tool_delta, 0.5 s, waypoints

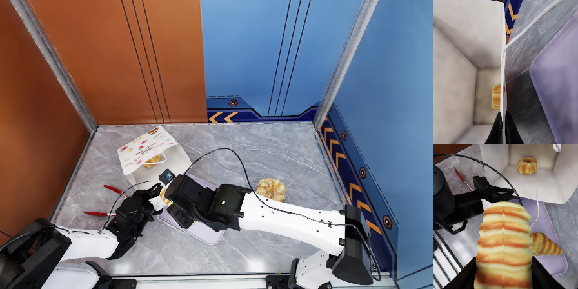R -113 625 323, -49 73 49, 66 -6 75, 58. L -225 743 450, 21 24 95, 34 89 -30, 2. Camera 863, -1 75 66, 100 1 0

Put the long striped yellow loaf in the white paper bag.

R540543531493493507499 L498499501502498499498
